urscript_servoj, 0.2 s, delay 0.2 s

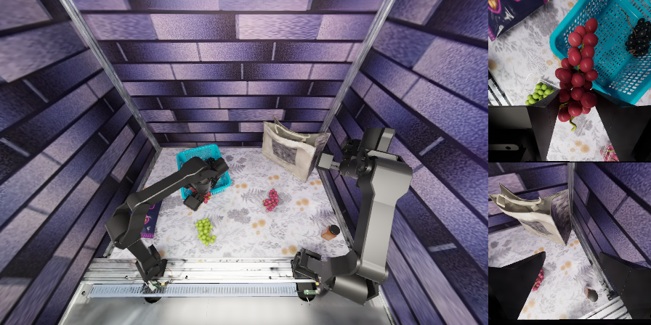R joints -21 75 103 -75 0 0, 281 -414 369, 64 -25 -73, -37 -93 0, 86. L joints -43 103 95 -83 -16 -105, 272 120 171, 17 22 -96, 88 -47 5, 44. Camera -52 -69 795, 64 0 -77, 1 -100 0
servoj([-0.3704, 1.3050, 1.7978, -1.3124, 0.0042, 0.0081]) # right
rq_move(0) # right
servoj([-0.7508, 1.7987, 1.6586, -1.4536, -0.2878, -1.8409]) # left
rq_move(126) # left

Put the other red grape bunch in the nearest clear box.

servoj([-1.1394, 1.7355, 1.3954, -1.4114, -0.3095, -1.9224]) # left
rq_move(142) # left
